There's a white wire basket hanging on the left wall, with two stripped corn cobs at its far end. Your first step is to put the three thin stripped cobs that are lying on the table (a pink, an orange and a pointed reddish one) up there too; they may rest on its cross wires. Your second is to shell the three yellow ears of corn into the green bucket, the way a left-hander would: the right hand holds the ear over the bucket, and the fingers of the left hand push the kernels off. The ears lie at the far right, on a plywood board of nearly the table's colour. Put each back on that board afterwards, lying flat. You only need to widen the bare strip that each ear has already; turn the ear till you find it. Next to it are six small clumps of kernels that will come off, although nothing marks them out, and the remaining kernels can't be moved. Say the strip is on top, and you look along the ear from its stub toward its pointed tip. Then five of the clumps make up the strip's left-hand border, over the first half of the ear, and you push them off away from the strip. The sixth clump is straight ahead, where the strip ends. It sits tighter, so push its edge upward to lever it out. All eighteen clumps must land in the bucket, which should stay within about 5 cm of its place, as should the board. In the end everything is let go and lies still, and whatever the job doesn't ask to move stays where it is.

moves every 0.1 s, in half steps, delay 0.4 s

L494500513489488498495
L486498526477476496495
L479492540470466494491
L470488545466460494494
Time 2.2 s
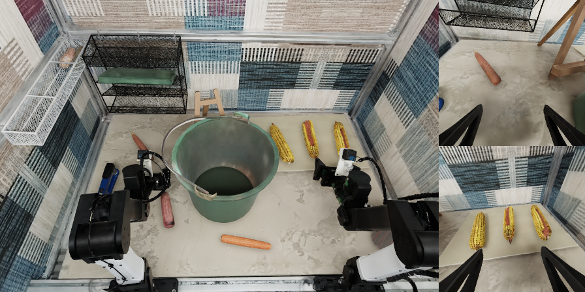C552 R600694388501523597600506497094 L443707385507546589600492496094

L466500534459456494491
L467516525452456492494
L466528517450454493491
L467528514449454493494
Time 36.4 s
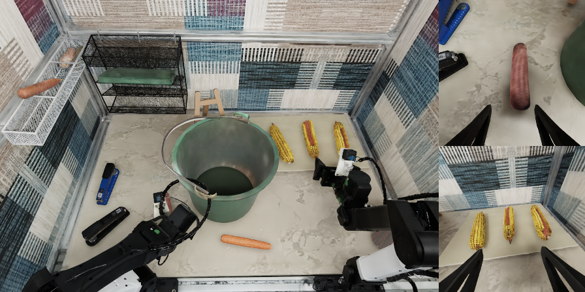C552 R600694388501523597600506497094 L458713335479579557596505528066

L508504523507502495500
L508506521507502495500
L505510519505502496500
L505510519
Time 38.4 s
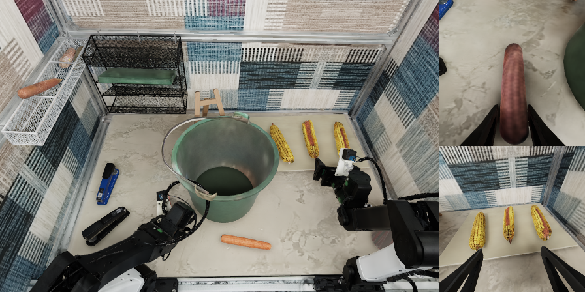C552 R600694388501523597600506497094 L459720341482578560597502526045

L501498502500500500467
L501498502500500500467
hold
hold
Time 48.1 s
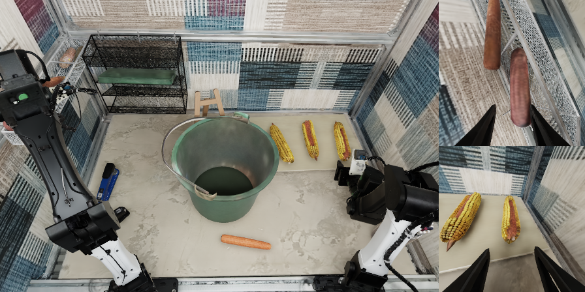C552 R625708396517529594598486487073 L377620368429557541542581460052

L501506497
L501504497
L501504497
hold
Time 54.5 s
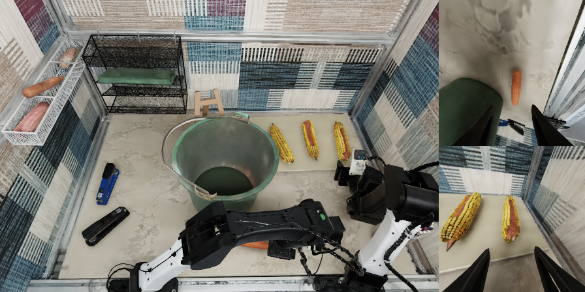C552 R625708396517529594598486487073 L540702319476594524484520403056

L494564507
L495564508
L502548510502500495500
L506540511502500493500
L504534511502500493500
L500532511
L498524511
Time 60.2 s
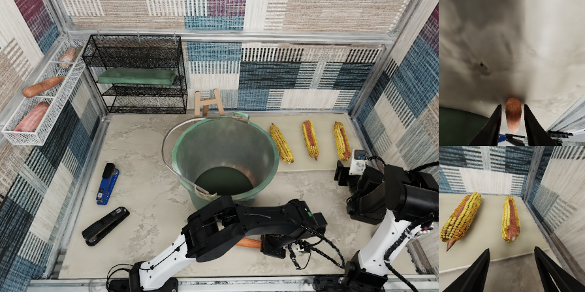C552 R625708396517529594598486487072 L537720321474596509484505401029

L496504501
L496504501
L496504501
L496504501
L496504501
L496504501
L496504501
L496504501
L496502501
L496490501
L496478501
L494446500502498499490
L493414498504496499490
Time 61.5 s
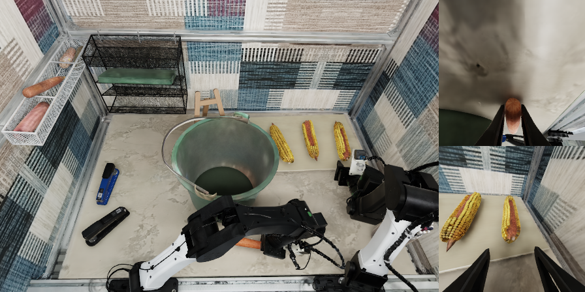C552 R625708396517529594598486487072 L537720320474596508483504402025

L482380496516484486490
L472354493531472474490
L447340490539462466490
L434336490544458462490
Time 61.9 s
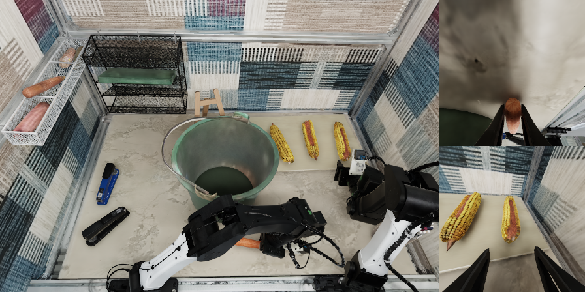C552 R625708396517529594598486487072 L536720320472596506484502401025

L426350491543456461490
L420366491541456461490
L412374498540454459490
L405376503542452457490
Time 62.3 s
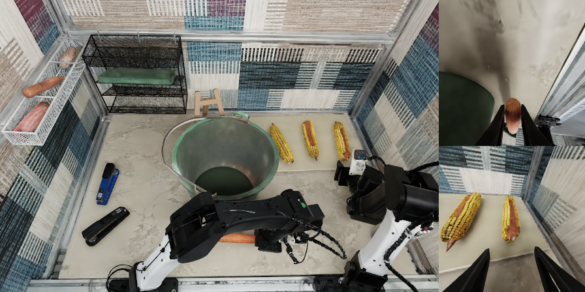C552 R625708396517529594598486487072 L529703320477597512497512401025

L397376510542448452490
L390378515543446448490
L379384526542440446490
L373390537541436444490
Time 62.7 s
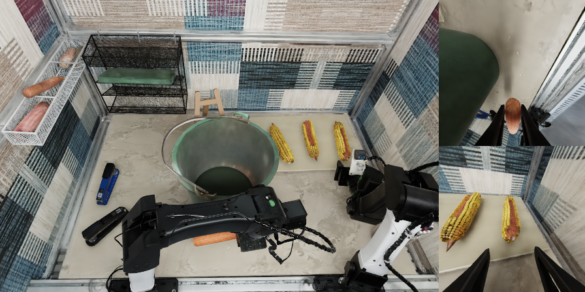C552 R625708396517529594598486487072 L516684318488596525520527406025

L371398550542428446490
L373404560544422447490
L381412565543420450490
L386414568544420452490
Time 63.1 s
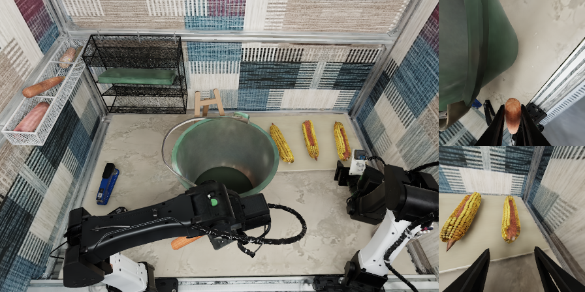C552 R625708396517529594598486487072 L498667319501592540550534420025

L395414567547420453490
L402408564550422452490
L410400563558424451490
L411392565562424449490
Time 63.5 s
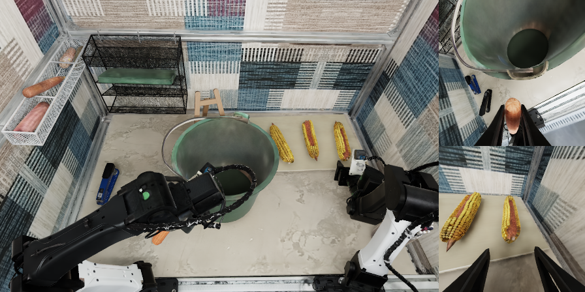C552 R625708396517529594598486487072 L478655328500584555582531453025

L412390562567424452490
L412386562570426453490
L413384560573428456490
L408378557578428456490
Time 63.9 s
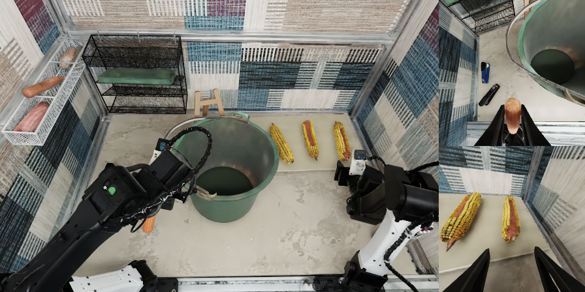C552 R625708396517529594598486487072 L462649335488577563597524490025

L406374558583430459490
L404372557585430460490
L404370557589434463490
L405366554592438466490
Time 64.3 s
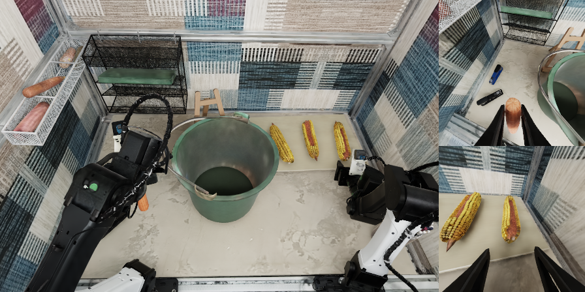C552 R625708396517529594598486487072 L445639345469565569592503539025

L413370547591446470490
L422372542589454476490
L437380532583464482490
L450386525578470486490
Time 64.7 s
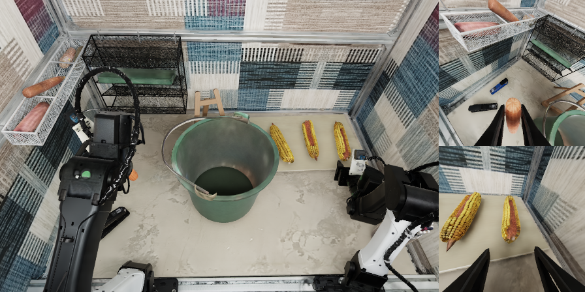C552 R625708396517529594598486487072 L427630353449553567568478570025

L469396514567480490490
L481402505558488496490
L493410498549494499490
L500416494543498501490
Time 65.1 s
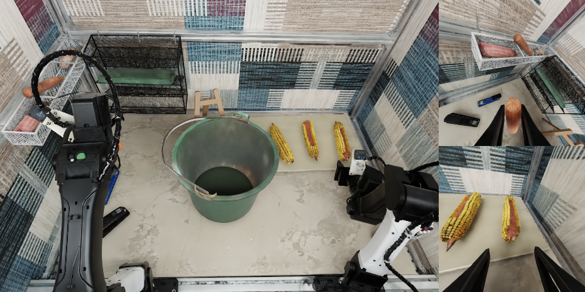C552 R625708396517529594598486487072 L413623360435543563544453577025

L504422492537500503490
L505424492536500504490
L505426492536500504490
L505426492534500505490
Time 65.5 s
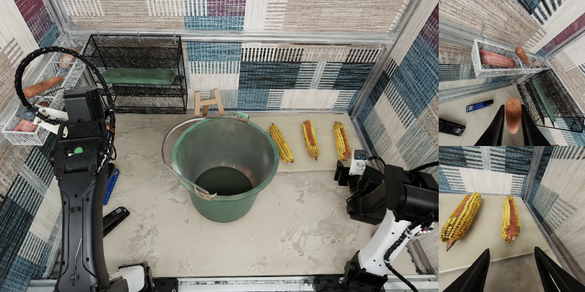C552 R625708396517529594598486487072 L409620363432538563537443574025

L505432490531500503490
L505442490527500503490
L504462494518500502490
L503484501507500502490
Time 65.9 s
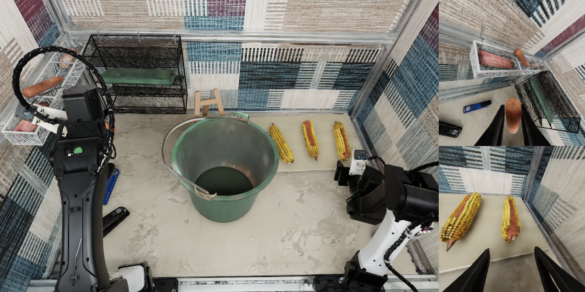C552 R625708396517529594598486487072 L409619363432537564536441572025

L500502506
L498508505
L498510505
L498510505
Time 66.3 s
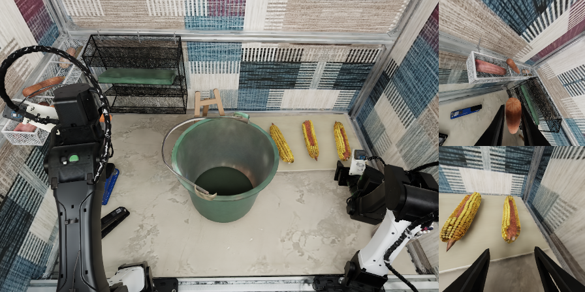C552 R625708396517529594598486487072 L409610361431526568537432563025

L499508503
L500506500
L499504498
L499504498
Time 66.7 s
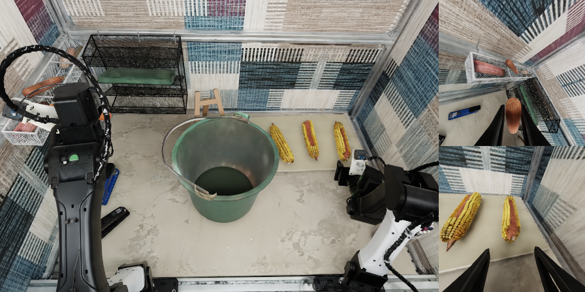C552 R625708396517529594598486487072 L409609362431526568537432563025

L499504498
hold
L500504500
L500504500
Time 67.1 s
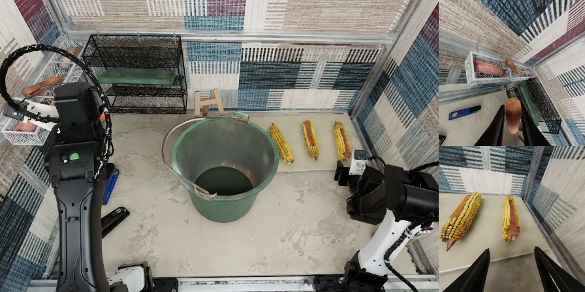C552 R625708396517529594598486487072 L409610362431526568537432563025

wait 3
L486506509509490495490
L472506521520480490490
L461508532529470485490
L454506538535466485490
L449500536541462483490
L447494530545460483490
L447492528547460483490
L446486526548460484490
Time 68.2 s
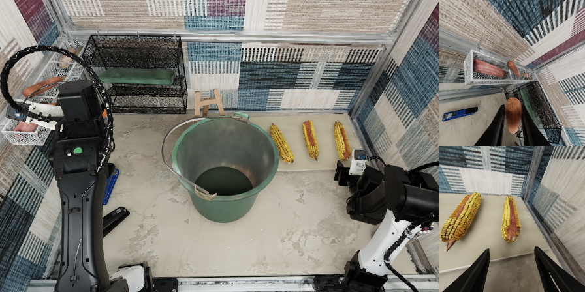C552 R625708396517529594598486487072 L406611365427525563529428563025

L445480525550460486490
L446474522552458485490
L447476519552458485490
L448480521550458486490
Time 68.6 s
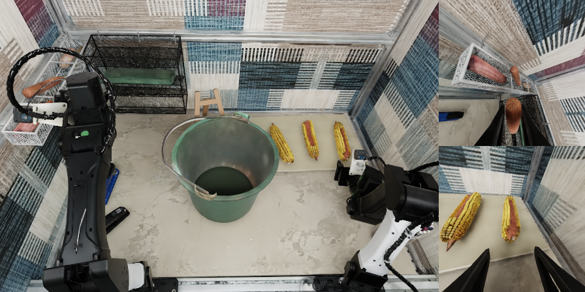C552 R625708396517529594598486487072 L400615372418523553513418556025

L447488519548458484490
L449494519545460483490
L454502515531464486490
L462508512517468487490
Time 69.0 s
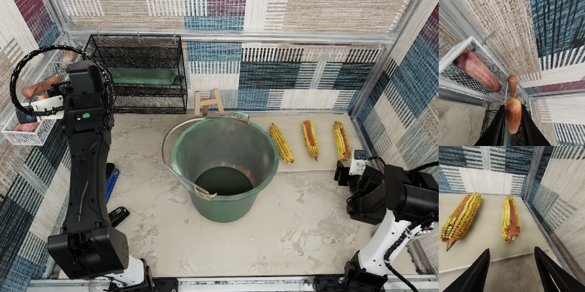C552 R625708396517529594598486487072 L392614378411521541497408540025

L476516509493478492490
L485522506475484495490
L490524497473490497490
L495522498475492496490
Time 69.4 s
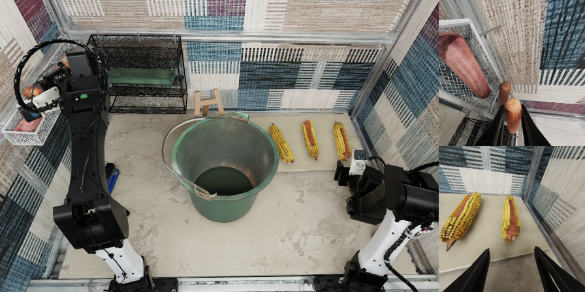C552 R625708396517529594598486487072 L386613383407520530486403522025

L497522499476496498490
L498518505478496499490
L498522507480496499490
L497520510485498499490
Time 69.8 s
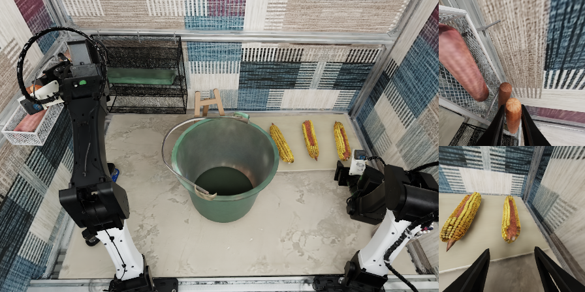C552 R625708396517529594598486487072 L383614387405524521482405525025

L498522507485498499490
L500520504487498499490
L500518504489498498490
L497514503491498499520
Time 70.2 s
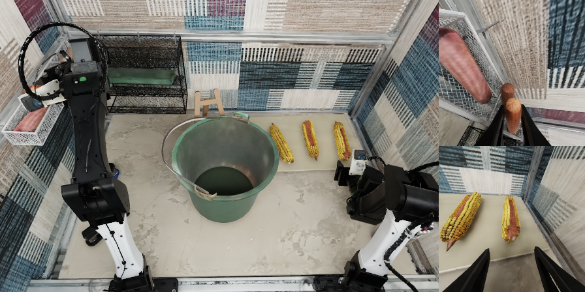C552 R625708396517529594598486487072 L382615387405525518481407531025

L499508498494498500520
L499506498496498501518
L499506498
L499506498
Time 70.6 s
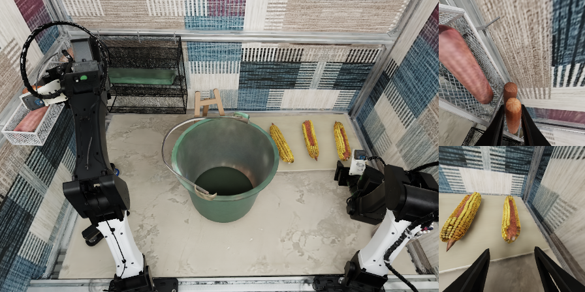C552 R625708396517529594598486487072 L382617388405526517481408535025

L500506500
L500504500
hold
hold
